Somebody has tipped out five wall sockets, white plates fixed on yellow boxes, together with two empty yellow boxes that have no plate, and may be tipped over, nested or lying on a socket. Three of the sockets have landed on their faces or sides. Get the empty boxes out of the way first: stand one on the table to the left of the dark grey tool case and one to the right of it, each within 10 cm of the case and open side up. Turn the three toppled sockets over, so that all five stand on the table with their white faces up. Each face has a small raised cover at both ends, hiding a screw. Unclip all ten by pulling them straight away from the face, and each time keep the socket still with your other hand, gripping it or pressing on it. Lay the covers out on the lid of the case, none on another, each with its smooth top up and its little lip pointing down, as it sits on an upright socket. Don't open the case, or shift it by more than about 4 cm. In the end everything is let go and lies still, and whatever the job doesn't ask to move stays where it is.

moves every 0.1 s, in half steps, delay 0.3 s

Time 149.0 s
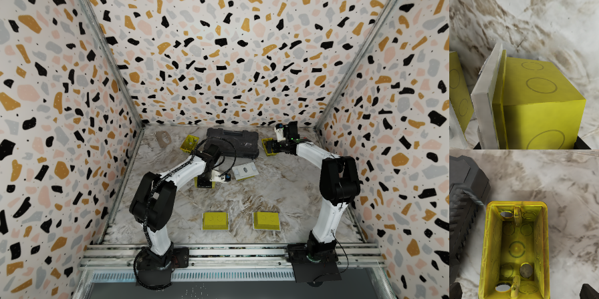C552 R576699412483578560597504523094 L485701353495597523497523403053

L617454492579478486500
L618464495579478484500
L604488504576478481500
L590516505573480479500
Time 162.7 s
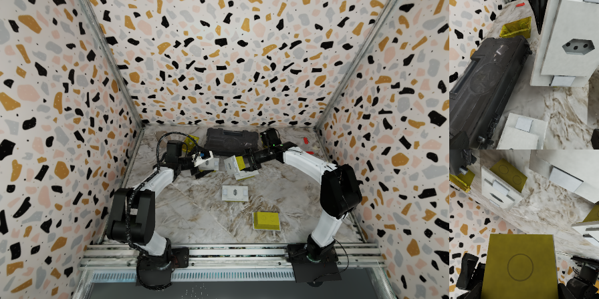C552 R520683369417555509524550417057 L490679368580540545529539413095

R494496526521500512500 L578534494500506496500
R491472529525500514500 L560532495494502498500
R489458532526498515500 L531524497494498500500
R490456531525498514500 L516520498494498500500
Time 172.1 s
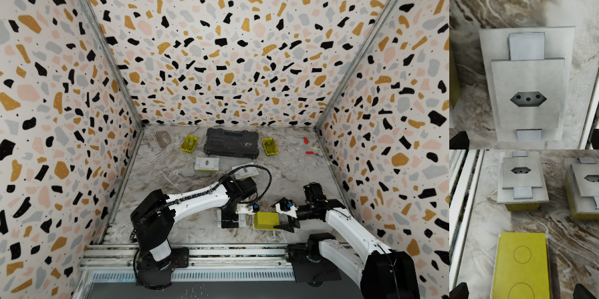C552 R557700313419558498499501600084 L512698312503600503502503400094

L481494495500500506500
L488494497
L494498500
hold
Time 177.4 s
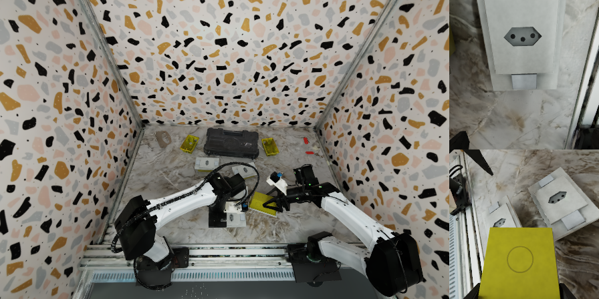C552 R546686327416555498532552579058 L499692311497600502502502400094

R453472593411568513500 L563438636553524403500
R453472593411566513500 L564426643558526400500
R452470595411566513500 L558426637559526405500
R452470595411566513500 L554424631559524409500
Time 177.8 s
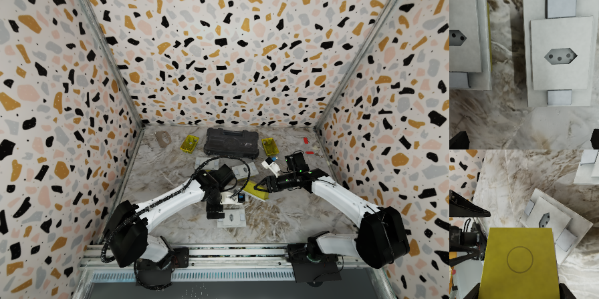C552 R539683340414551501548581535058 L501691322524596512501512401094

R454474589409566512500 L548420618557524415500
R455478588410566510500 L543420609556522419500
R458478586411566508500 L539424599553522426500
R458480586413564509500 L532424588550520432500
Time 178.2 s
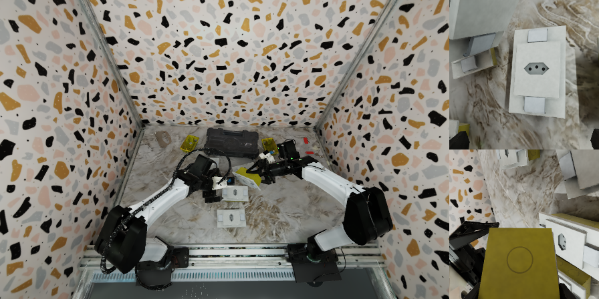C552 R532679353413549505547585479058 L503689342559576529507530405094

R459486583430554509500 L528426576547518439500
R460494579446544511500 L521430566543516444500
R470528559467530508500 L514448553531510459500
R480556546484520507500 L506462545522504472500
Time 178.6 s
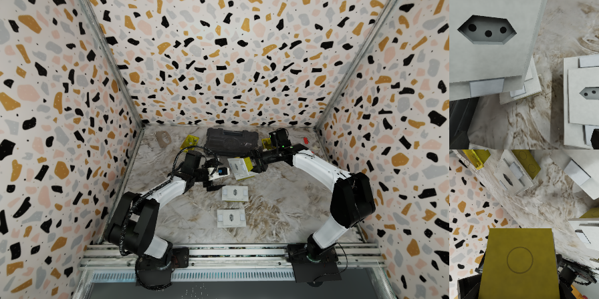C552 R524675366414549511530567433058 L505687356579550536515542410094

R489566528495510502500 L506464528516504481500
R497570514500504500500 L506462517514504486500
R498546510 L507460509513504488500
R498526510508502501500 L505462509513504490500
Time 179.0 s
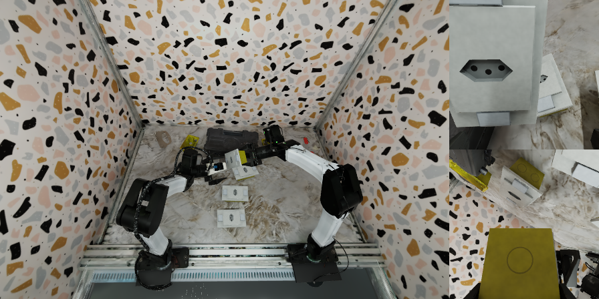C552 R520679373414550513517552416058 L506687364586534539521546414094

R497510514510500502500 L503464508512504492500
R497508514510500502500 L504466506512504492500
R497510512508500501500 L504470506511502494500
R497510512508500501500 L502474505509502495500
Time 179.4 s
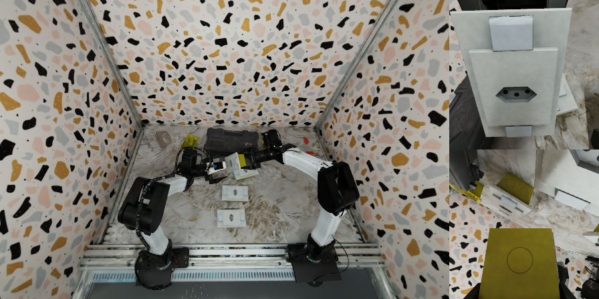C552 R521686373415551512517549414058 L506686365587531539522547414094

R498510510506500500500 L502482505506500496500
R500510506 L500488504
R499506502 L500490504
L499494502
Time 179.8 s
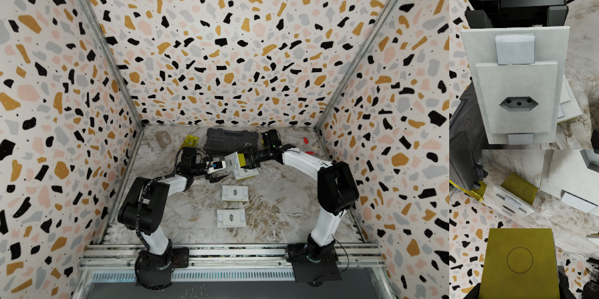C552 R520686374415550514516551415058 L507684366588527539522549416094

L499496502
hold
hold
hold
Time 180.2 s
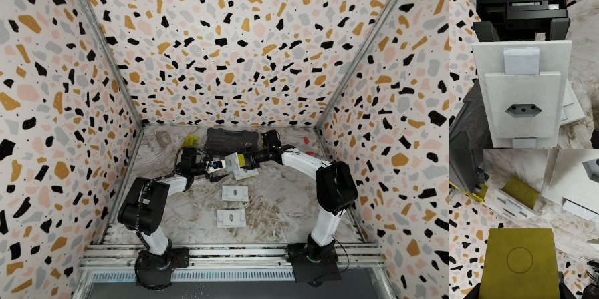C552 R520687375415550514516552416058 L507683366588526539523550416094

L512496520504494501500
L523490539510488502500
L541500544508490501500
L556522537502492501500
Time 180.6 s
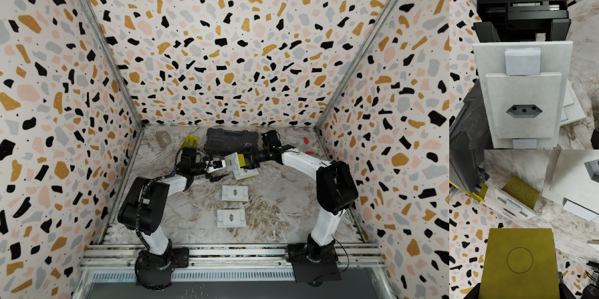C552 R520687375415550514516552416058 L507682366588526540523550417094

L556538522495496502500
L548538515495498502500
R497496497 L533528504496502500500
R492492493498496506500 L526524493496506500500
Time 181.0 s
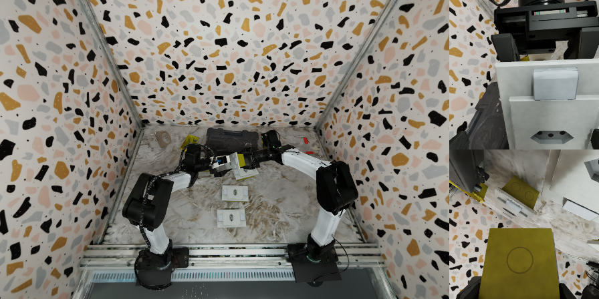C552 R520687375415551515516552416058 L512681372587523543526554420094

R487490489497494507500 L521522489496506500500
R487490489497494507500 L521522489496506500500
R487490489497494507500 L521520489497506501494
R487490489497494507500 L522520487497506501494
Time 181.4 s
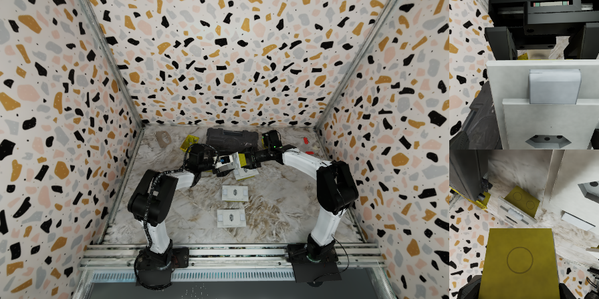C552 R522688376417553517516553416058 L514683373587524544526552419094

R487490489497494507500 L521520489497504501488
R488490487497494507500 L521518491497504501488
R488492487495494507500 L520518493497502501488
R489494483494494504500 L519516495499502502488
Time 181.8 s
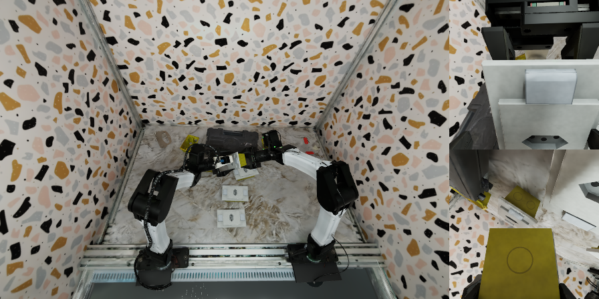C552 R522688377417552518516553417058 L514683373587524542525552418087

R489494483494494504500 L517514496499500502488
R490496481492494503500 L516514498499500502488
R490496481492494503500 L515512500502500501490
R488496480492494503500 L515510500502500501493
